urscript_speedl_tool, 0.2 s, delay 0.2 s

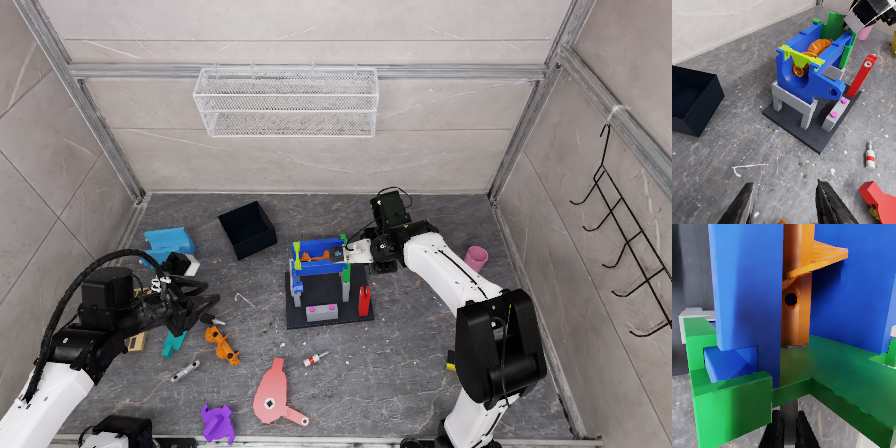R 74 728 518, -28 85 44, -12 -49 86, 9. L -259 658 374, 64 47 61, 71 -5 -71, 40. Camera 873, 0 76 65, 100 0 0

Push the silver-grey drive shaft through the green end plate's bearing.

speedl(in_tool([0.000, 0.003, -0.015, -0.02, 0.01, -0.01]), a=5) # right
rq_move(191) # right
speedl(in_tool([-0.010, 0.108, 0.017, 0.29, -0.60, -0.25]), a=5) # left
rq_move(149) # left
